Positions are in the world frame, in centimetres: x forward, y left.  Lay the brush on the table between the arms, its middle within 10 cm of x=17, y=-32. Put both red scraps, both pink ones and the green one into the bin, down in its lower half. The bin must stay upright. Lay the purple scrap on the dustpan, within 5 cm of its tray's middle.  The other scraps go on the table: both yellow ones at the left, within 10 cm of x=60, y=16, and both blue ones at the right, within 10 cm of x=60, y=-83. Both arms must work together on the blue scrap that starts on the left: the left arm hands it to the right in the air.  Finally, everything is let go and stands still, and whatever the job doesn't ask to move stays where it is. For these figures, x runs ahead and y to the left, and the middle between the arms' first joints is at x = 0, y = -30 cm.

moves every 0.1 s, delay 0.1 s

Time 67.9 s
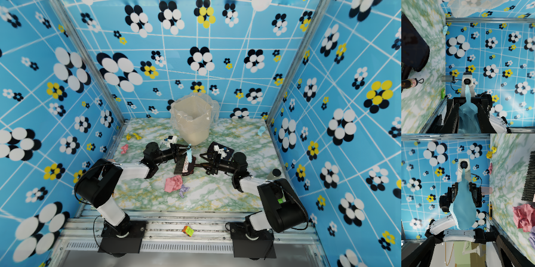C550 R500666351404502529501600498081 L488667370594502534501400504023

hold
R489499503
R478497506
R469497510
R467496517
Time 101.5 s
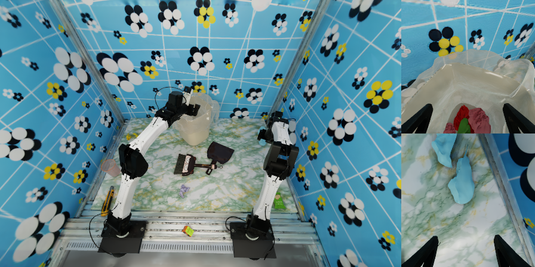C550 R606697402513596527590500457074 L489644436544537582588499453093

hold
L500500498
L501500498
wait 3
R487500493500499500500 L496493492
R474499485500497500500 L493486486
R453495474500498502500 L483475473
R439484474504499502500 L475458462
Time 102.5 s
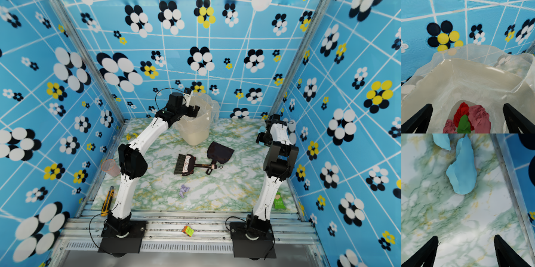C550 R603701397511597522590500457074 L489646435544540581588499453093

R432479474505502503500 L465451453503499498500
R432481473505506505500 L458451452504498498500
R434487471503509506500 L452466455501496499500
R434492467500510507500 L451481459497495501500
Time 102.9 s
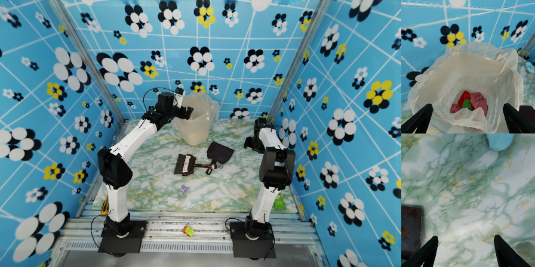C550 R578697384506598521591503460074 L478636420542541581589499454093

R433494466498509507500 L450499462493495503500
R432493465497509507500 L449512463490494504500
R431494460496507506500 L447526464488493504500
R431495457494506506500 L448532467488492504500
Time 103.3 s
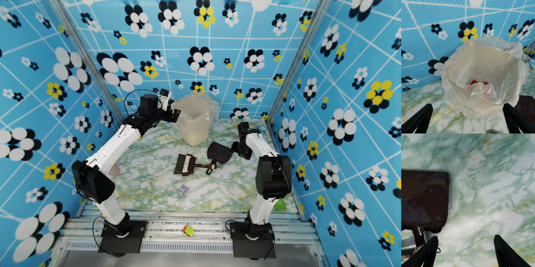C550 R555695374502598519590507456074 L461633409535545582592499461093

R431496455493505504500 L450539472488492504500
R432497456492505504500 L452542476488491504500
R433498454492504502500 L453546479488491503500
R434498453491504501500 L455548481488491503500
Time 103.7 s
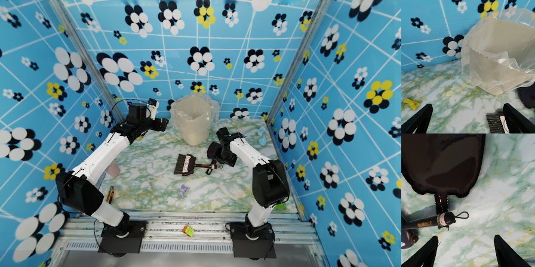C550 R534694363498599514590508458074 L446643402526554580595499469093

R435497453491504500500 L456547482488491502500
R434495456492504500500 L457545484489491502500
R433496460492505498500 L457543485490490501500
R433500459492505497500 L457543486491490501500
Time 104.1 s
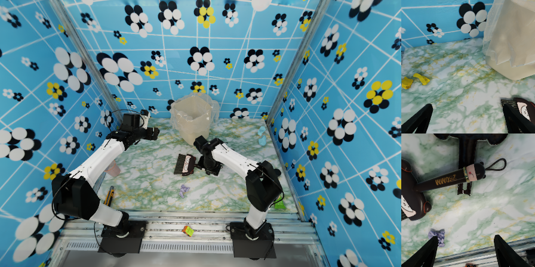C550 R508692347497600508592506461074 L429661396514566574598499482093

R434506461492503495500 L460541487493490500500
R435510463493502495500 L461539488495490500500
R449517478494502495500 L470529490498492500500
R464524490496503496500 L477520493500494500500
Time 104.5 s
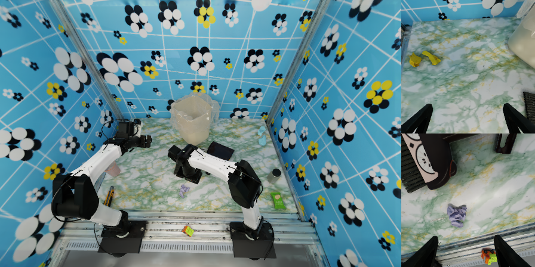C550 R484693336499600503593502464074 L415676392505574567600499494093

R485519497497504496500 L488506498502497500500
R495512501498504497500 L494499500
R497504502 L497497500
R497502502 L498498498
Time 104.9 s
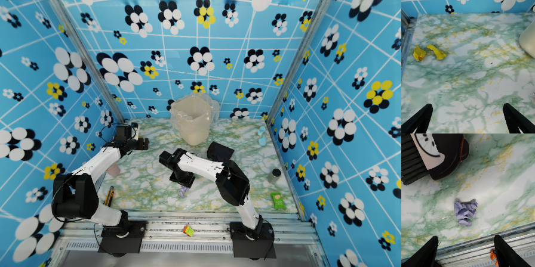C550 R478698334502600500593498462074 L412680392502573568600499497093

R498502502 L498499497
R498503501 L498500497
R499503501 L499501497
R501504500 L499503498
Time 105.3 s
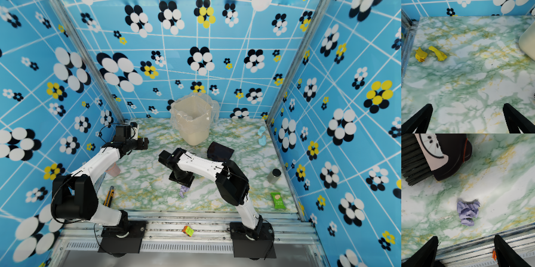C550 R477698334501600501592499461074 L411679392502572569600499498093

R501502499 L500502498
hold
hold
hold
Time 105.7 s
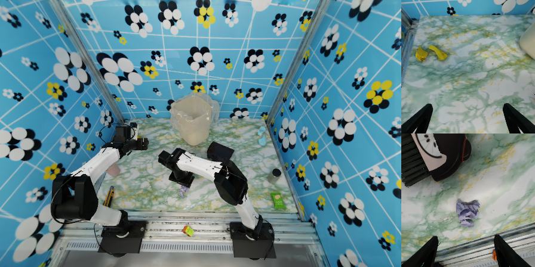C550 R477698334503600500592498461074 L411679391502573569600499498093

hold
hold
R501514499500502501500
R501527499500505501500
R502541498500505500500
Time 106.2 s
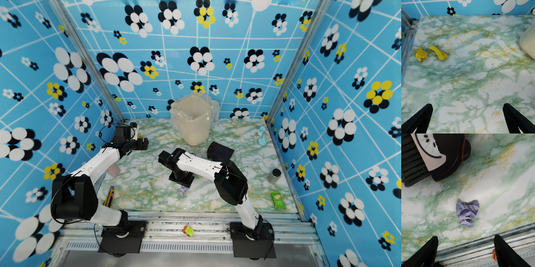C550 R477698334503600500592497461074 L411679391502573569600499498093

R500546499500504501500
R497541501500503502500
R496534502501502502500
R495524502501501503500
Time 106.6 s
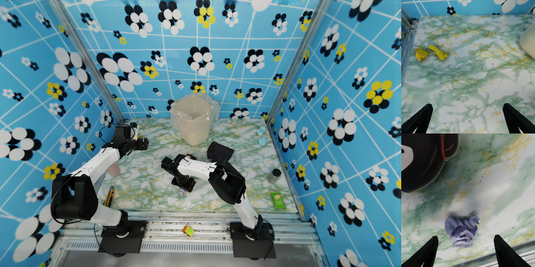C550 R479712333505600498590495457074 L411679391502573569600499498093

R497519501
R500516500
R503515497
R503512497500500500495
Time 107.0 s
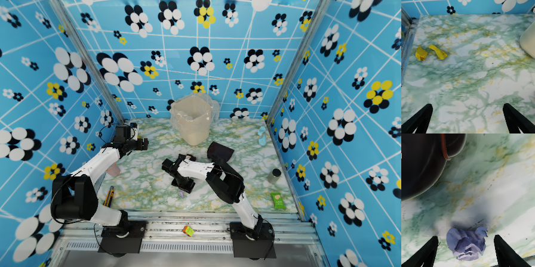C550 R478716334503600500590497456074 L411679391502573568600499498093

R503509497500500500495
R502507498500500500494
R503506498500500500494
R504506498499500499494
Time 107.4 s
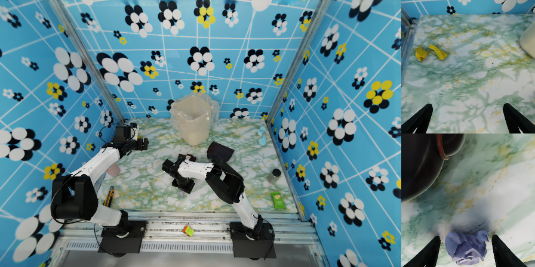C550 R477717334502600500590498456067 L411679391502573568600500498093

R504506498499500499494
R504505498499500499494
R505505497499500499494
R506505496499500498494
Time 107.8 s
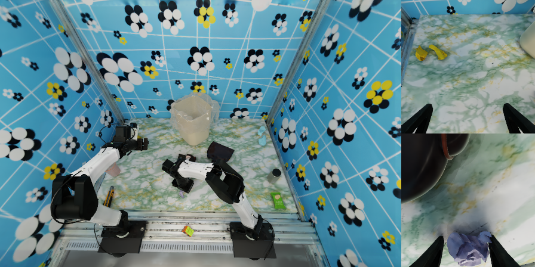C550 R477717334501600501590500456058 L411679391502573568600500498093

R507505496499500498494
R506505496499500498494
R507505496499500498494
R506505497499500498494
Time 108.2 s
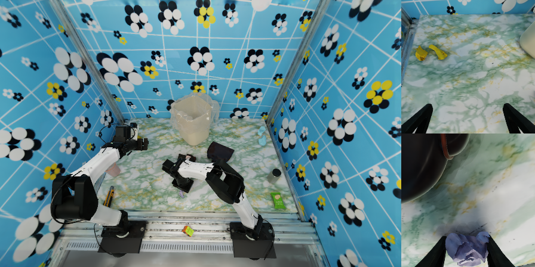C550 R477717334501600501590500456049 L411679391502573568600500498093

R506505497499500498494
R506505497499500498494
R505505497499500498494
R505505497499500498494
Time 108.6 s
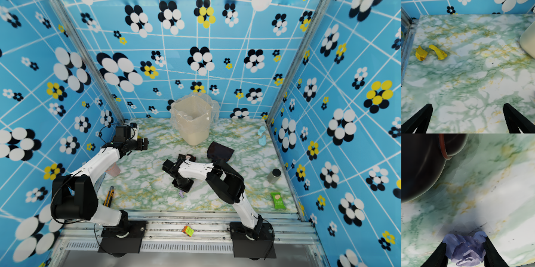C550 R477717334501600501590500456041 L411679391502573568600500498093

R505505497499500498494
R505505497499500498494
R505505498499500498494
R505505498499500498495
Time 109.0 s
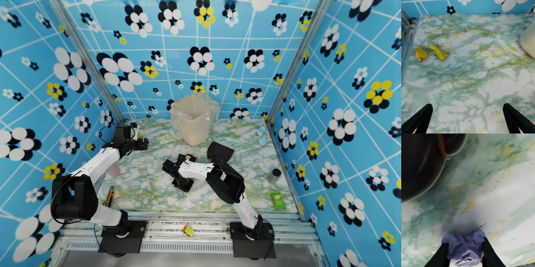C550 R477717334501600501590500456037 L411679391502573568600500498093

R505505498499500498507
R506492497
R506479497
R506479497
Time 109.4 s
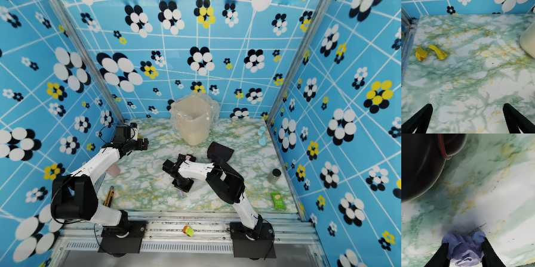C550 R477717334501600501590500456037 L411679391502573568600500498093

R504480498
R499480501
R495481503502500503500
R494481505502500503500
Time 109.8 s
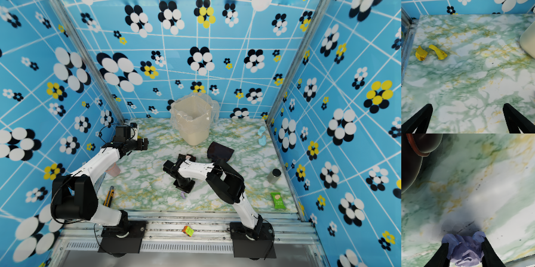C550 R480717332505600498590494456037 L411679391502573568600500498093

R493481505502500504500
R494482505502500504500
R496487503502499503500
R497492501
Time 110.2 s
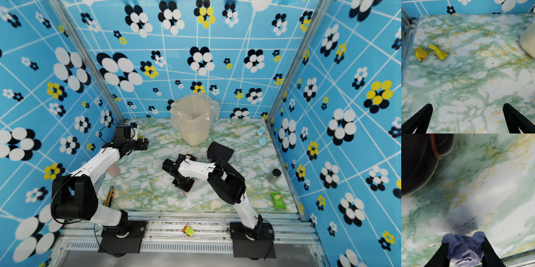C550 R479713333503600499590497456037 L411679391502573568600500498093

R499498500
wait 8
R502487500
R503473498500498500500
R510452502500495500500
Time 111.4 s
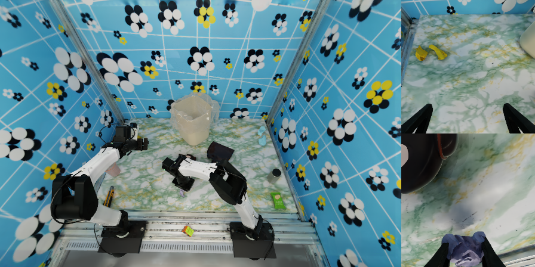C550 R479712333503600499590497456037 L411679391502573568600500498093

R516436507501492501500
R532444524500494500500
R548461538499497498500
R559485548497499496500
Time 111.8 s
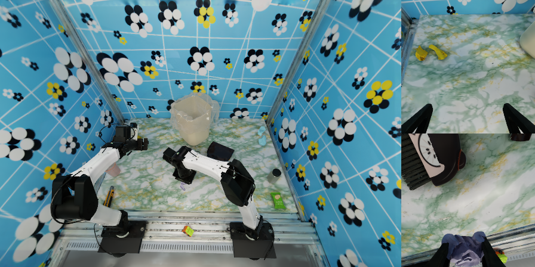C550 R483694338499600502592502461037 L411679391502573568600500498093

R560499551497499496500
R555503552498498497500
R550504554499497499500
R548506556499496499500
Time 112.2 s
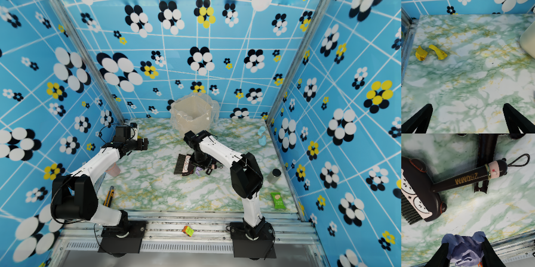C550 R501691353501600500590499456037 L411679391502573568600500498093

R549511557498495498500
R550515556497494498500
R549515555496494498500
R546517553496497498500
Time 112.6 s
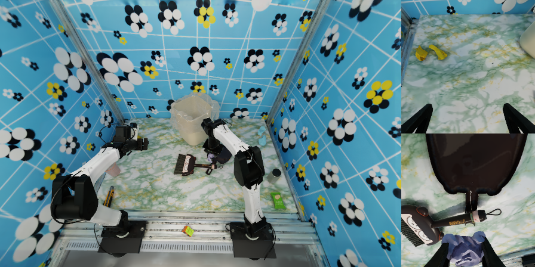C550 R518691373500600502589501455037 L411679391502573568600500498093

R543520551496500498500
R528533538495499498500
R515543527495498498500
R504548513494497499500
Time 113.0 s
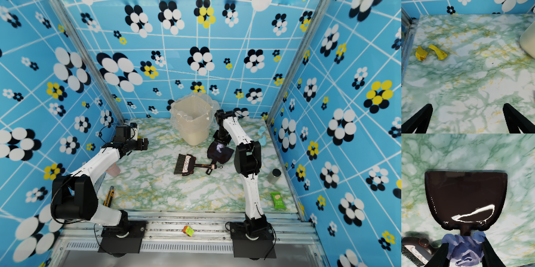C550 R533694392500600504588502453037 L411679391502573568600500498093

R497548509496497499500
R497540508
R497537505
R498535502
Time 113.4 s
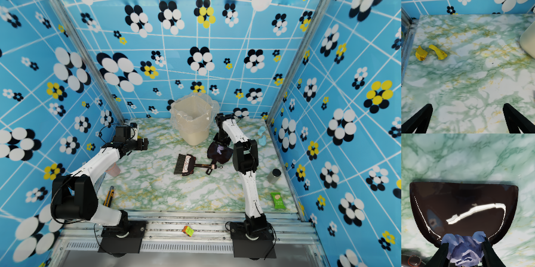C550 R534705396501600500589499455037 L411679391502573568600500498093

R498533501
R498527501
R498523500
R499520500
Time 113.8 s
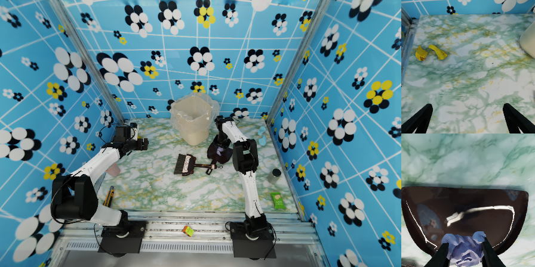C550 R534709396501600501589500455037 L411679391502573568600500498093

R499519498497499500500
R499519498497499499526
R499519497497500499526
R499518497496500499515
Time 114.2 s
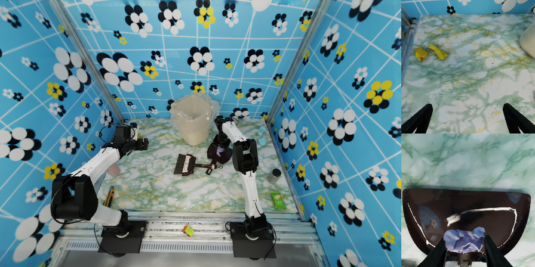C550 R534710397501600501590500456055 L411679391502573568600500498093

R499512497
R499504499
R498497501
R498494501
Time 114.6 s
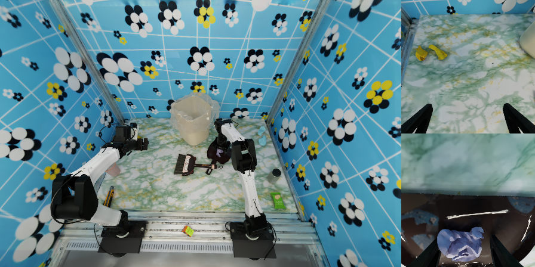C550 R534716396502600497590497456062 L411679391502573568600500498093

R499494501
R499494501
R500494502
R500494502
R500495501
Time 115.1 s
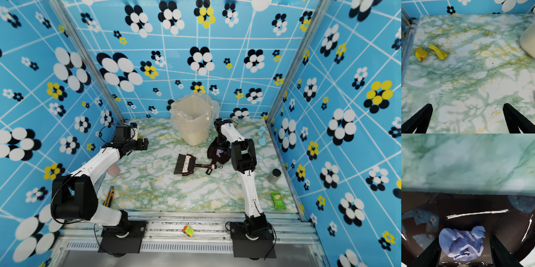C550 R534715396502600498590498456062 L411679391502573568600500498093

R501497500
R501498499
R501498499
R500498500
R501498500
R500498500
R500498500
R500498500
R500498500
R500498500
R500498500
R500498500
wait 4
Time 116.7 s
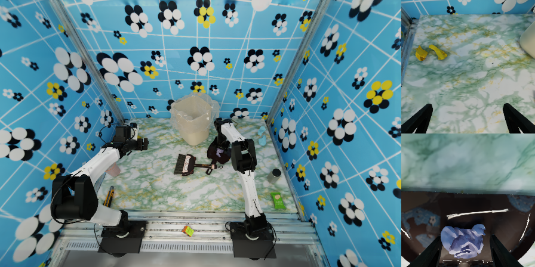C550 R534715396501600498590498456062 L411679391502573568600500498093

hold
hold
hold
R500489499
R501476499
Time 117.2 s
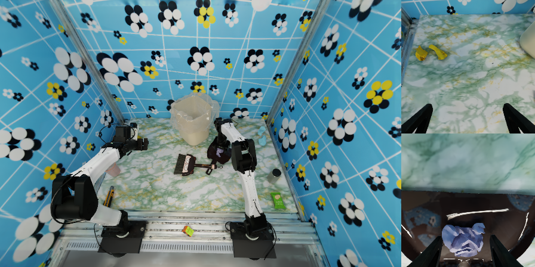C550 R534714396501600498590498456062 L411679391502573568600500498093

R500460494
R499447490502501501500
R488450476501492501500
R475456467500483500500
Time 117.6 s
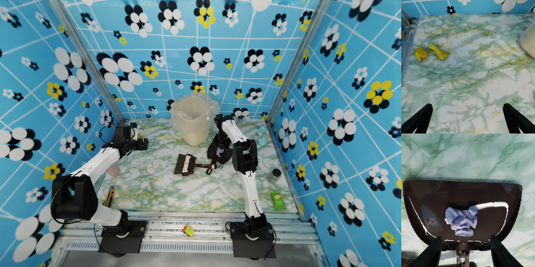C550 R534706395501600498590498456062 L411679391502573568600500498093

R468473466499470500500
R469490468497460499500
R476501474497455498495
R479502478497453498495
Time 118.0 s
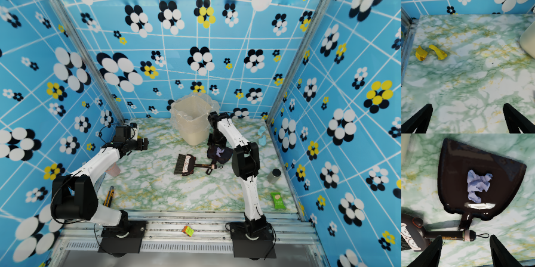C550 R524692384500600501598500482062 L411679391502573568600500498093

R479499481499452499494
R478495482500451500500
R476494480500450500495
R476494481500449500500
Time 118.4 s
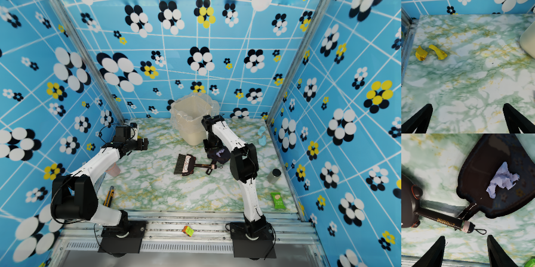C550 R518692379501600499598500520055 L411679391502573568600500498093

R477496481500449500500
R478497480499449499500
R478498480499450499495
R478498480499450499495
